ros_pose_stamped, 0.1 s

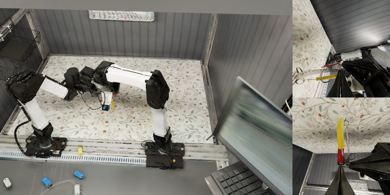R 207 -32 219, 60 -9 -80, 13 99 -2, 1. L 218 -1 204, -12 -99 -1, -28 2 96, 2. Camera -612 -248 1045, 68 4 -73, 6 -100 0
right_pose: {position: {x: 0.2073, y: -0.0321, z: 0.2189}, orientation: {x: 0.057, y: 0.946, z: -0.031, w: 0.318}}
right_gripper: {position: 0.0015}
left_pose: {position: {x: 0.2181, y: -0.0006, z: 0.2035}, orientation: {x: 0.696, y: -0.142, z: 0.060, w: 0.701}}
left_gripper: {position: 0.0019}

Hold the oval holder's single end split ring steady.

right_pose: {position: {x: 0.2076, y: -0.0310, z: 0.2185}, orientation: {x: 0.059, y: 0.946, z: -0.029, w: 0.318}}
right_gripper: {position: 0.0000}
left_pose: {position: {x: 0.2181, y: -0.0044, z: 0.2007}, orientation: {x: 0.691, y: -0.166, z: 0.085, w: 0.698}}
left_gripper: {position: 0.0000}
